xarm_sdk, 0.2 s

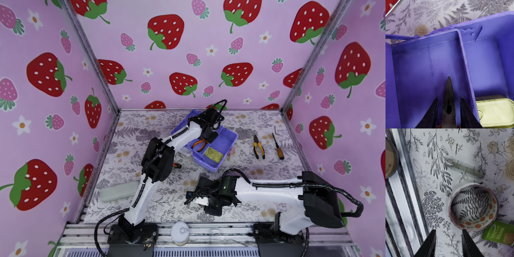R 98 -14 70, 5 21 -98, 99 -17 1, 33. L 460 -43 98, 43 -26 -87, -71 -69 -14, 29. Camera -124 53 877, 63 0 -78, -1 -100 0
right.set_servo_cartesian([98.4, -14.4, 69.9, 179.3, -12.7, 80.6])
right.set_gripper_position(302)
left.set_servo_cartesian([459.7, -42.9, 98.0, -170.8, -28.6, -49.9])
left.set_gripper_position(264)

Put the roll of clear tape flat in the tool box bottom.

right.set_servo_cartesian([100.3, -2.9, 69.4, 180.1, -13.9, 80.0])
right.set_gripper_position(294)
left.set_servo_cartesian([458.9, -42.3, 101.8, -170.7, -28.8, -49.9])
left.set_gripper_position(260)
